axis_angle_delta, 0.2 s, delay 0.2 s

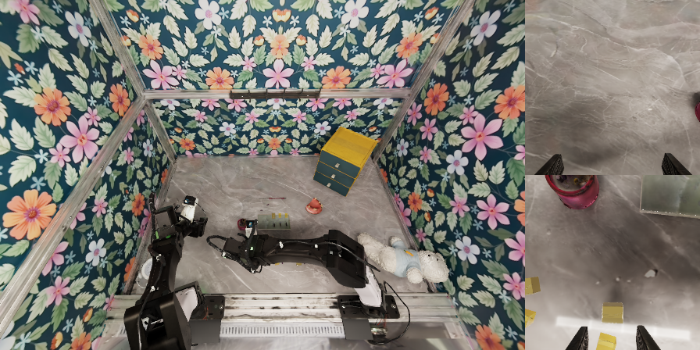R 186 106 60, 44 6 -89, 10 -99 -2, 34. L 294 329 124, 73 -20 -65, -26 -97 0, 69. Camera -113 62 906, 63 0 -78, 0 -100 -1

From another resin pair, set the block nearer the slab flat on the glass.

right position: -0.1 -0.2 -2.0; rotation: -0.25 0.92 -0.29 1.9; gripper: 3.4
left position: 0.0 0.0 0.0; rotation: 0.40 -0.92 0.05 0.1; gripper: 7.0
